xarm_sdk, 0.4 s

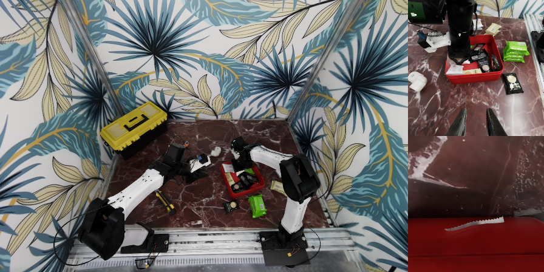R 354 -153 22, 19 2 -98, 29 -96 3, 40. L 251 42 173, 12 -83 -55, -99 -16 2, 22. Camera -109 70 895, 62 -3 -78, -2 -100 2
right.set_servo_cartesian([353.7, -153.0, 21.9, 178.1, -10.6, 17.0])
right.set_gripper_position(397)
left.set_servo_cartesian([251.0, 42.3, 172.9, 177.9, -56.9, -79.0])
left.set_gripper_position(218)

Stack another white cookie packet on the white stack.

right.set_servo_cartesian([346.7, -157.5, 83.1, 178.0, -10.0, 16.4])
right.set_gripper_position(376)
left.set_servo_cartesian([251.1, 42.3, 172.8, 177.9, -56.9, -79.0])
left.set_gripper_position(220)
